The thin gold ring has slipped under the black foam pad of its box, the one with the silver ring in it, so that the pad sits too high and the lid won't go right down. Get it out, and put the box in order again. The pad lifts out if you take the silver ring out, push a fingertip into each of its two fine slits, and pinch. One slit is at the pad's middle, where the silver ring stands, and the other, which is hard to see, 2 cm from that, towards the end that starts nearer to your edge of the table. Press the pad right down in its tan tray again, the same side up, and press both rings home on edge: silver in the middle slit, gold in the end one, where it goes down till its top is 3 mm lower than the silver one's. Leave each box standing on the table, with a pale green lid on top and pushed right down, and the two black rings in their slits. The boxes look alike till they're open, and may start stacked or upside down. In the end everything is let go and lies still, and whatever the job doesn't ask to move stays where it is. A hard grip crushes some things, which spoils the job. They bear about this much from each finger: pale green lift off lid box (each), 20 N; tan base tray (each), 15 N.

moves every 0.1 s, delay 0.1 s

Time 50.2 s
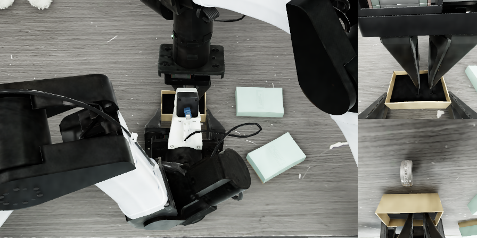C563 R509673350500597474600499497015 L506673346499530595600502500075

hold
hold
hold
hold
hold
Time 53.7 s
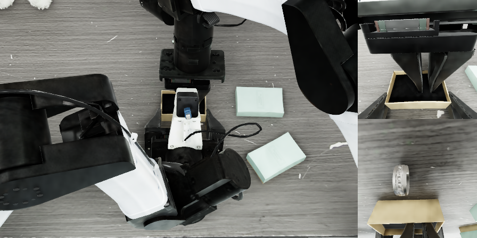C563 R510675349501596474600499497011 L506673346499530595600502500075

R499500501501500501495
R499501501501500501507
hold
R500493501
R500485500
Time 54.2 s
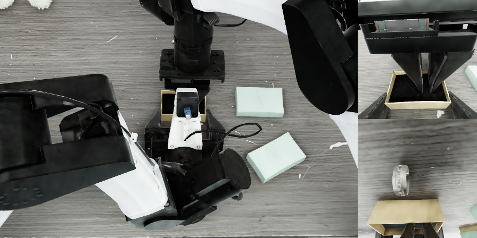C563 R510675349501596474600499497011 L506673346499530595600502500075

R500475501
R499465503
R499455503
R500450504
R514455505
R529461506 L501501499
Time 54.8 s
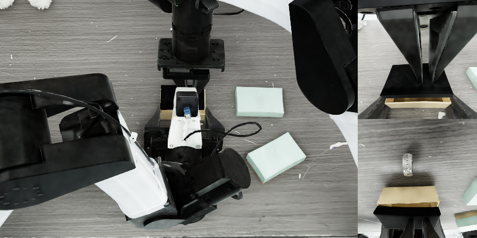C563 R509668350501596473600499498011 L506673346499529596600503501075

R539465502
R545467499
R546470498
R543475497500496499500
R545478499501496499500
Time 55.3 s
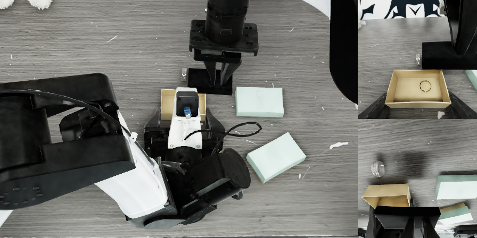C563 R520663354498596473600500493011 L506673346499530595600502500075

R544480499501495499500
R542480498501495500500
R529480499502495500500
R523480499503495501500
R520481498503495500500
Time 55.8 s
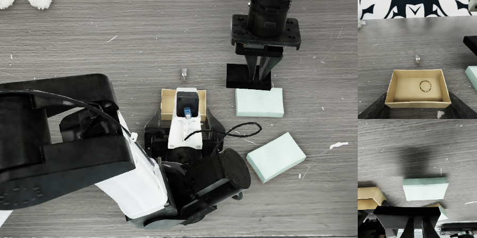C563 R536662356498596471600499492011 L506673346499530595600502500075

R521481496502495500500
R520481498503496500500
R518481498503496500500
R515481497502496500500
R513481497502496500500
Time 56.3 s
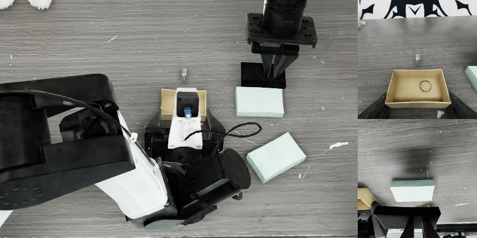C563 R543662357498596472600500494011 L506673346499530595600502500075

R514482496502497500500
R514482495502497500500
R512482495502497500500
R508481495502497500500
R506481495502497500500
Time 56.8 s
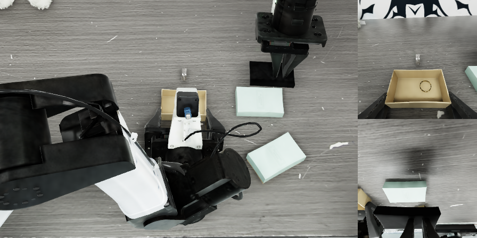C563 R546662357498596472600500494011 L506673346499530595600502500075

R505481495502497499500
R505481494502497499500
R505481495502497499500
R504483494
R503489494
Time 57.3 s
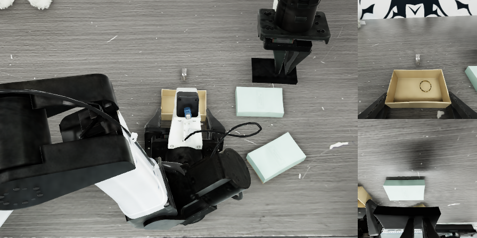C563 R547659357498597474600501496011 L506673346499530595600502500075

R502496495
R501500497
hold
hold
R498501501
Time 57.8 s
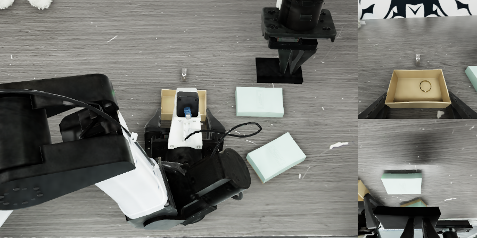C563 R548657356500596473600499497011 L506673346499530595600502500075

R498501501
R499501501
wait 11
L500500500500500500512
L500500500500500500512
L501499500501500500508
L502497501
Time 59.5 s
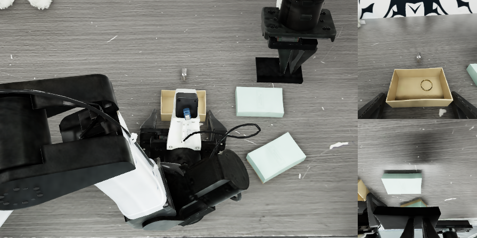C563 R548657356500596474600499497011 L506674345499531595600503500086

L502497501
L502497501
L501478498
L501458495
L501457496493499499500
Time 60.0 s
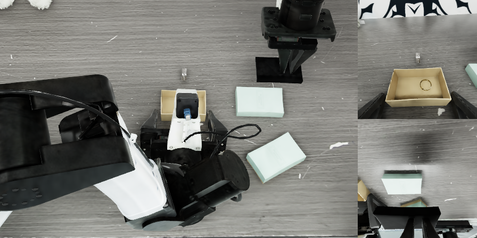C563 R548657356500596474600500497011 L506672345500531595600503499086

L500466499485499499500
L499485502478499501500
L494501501473499504500
L491506502470499505500
L492504501469499503500
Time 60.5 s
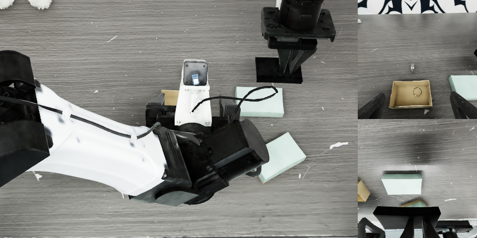C563 R548657356500596474600500497011 L509660345501546589600501498086

L495501501469500502500
L496500500470500501500
L497501499470500501500
L497503499470500501500
L497506498469500501500
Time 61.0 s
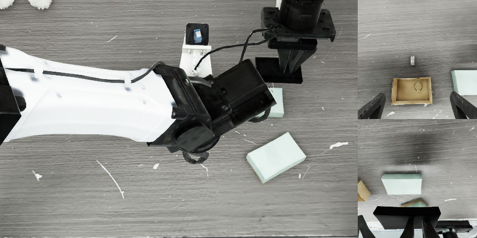C563 R548657356500596474600500497011 L509659348500573568600501498086

L497511498468500502500
L496516495467501503500
L496517494467502504500
L496515492468503503500
L496514492468503503500
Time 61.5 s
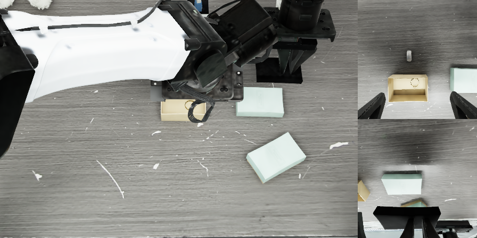C563 R548657356500596474600500497011 L511661351501592540600499500086

L495513490468502503500
L495512489468502503500
L493510487475502503500
L492506486483502502500
L492503486489501502500
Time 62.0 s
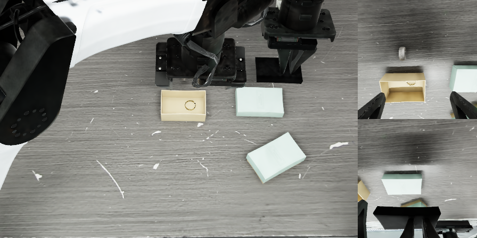C563 R548657356500596474600500497011 L512665353501599511600499499086

L494501490493501502500
L495501494495500502500
L496500496496500502500
L497500498497500501500
L498501500
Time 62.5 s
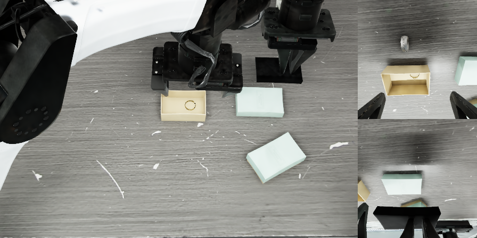C563 R548657356500596474600500497011 L511665350500600504600500498086

L498502500
L499502501
hold
hold
hold
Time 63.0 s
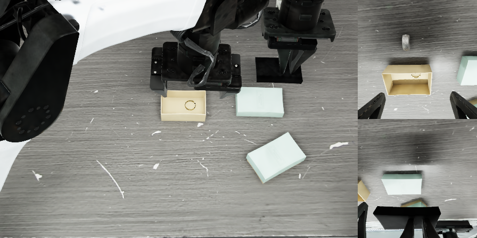C563 R548657356500596474600500497011 L510665349499600502600501498086

hold
L500501501501500500460
L499502501501499500460
L499504501501499500460
L499505501501499500479
